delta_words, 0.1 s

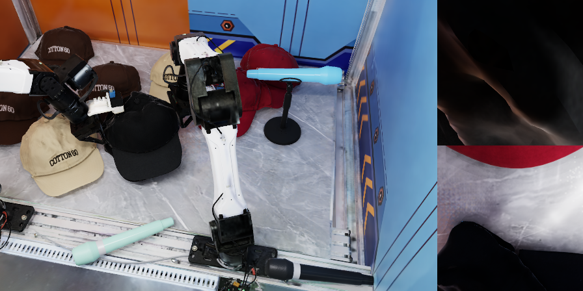R -106 801 812, -23 97 -2, 42 7 -91, 46. L -319 799 749, 36 92 13, 31 1 -95, 53. Camera 881, 0 75 66, 100 0 0

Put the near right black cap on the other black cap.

R left 33 down 5 near 7 tipnear 2 ccw 2 tipleft 7 close 1 L right 28 up 10 away 15 tipaway 3 cw 1 tipright 6 close 1
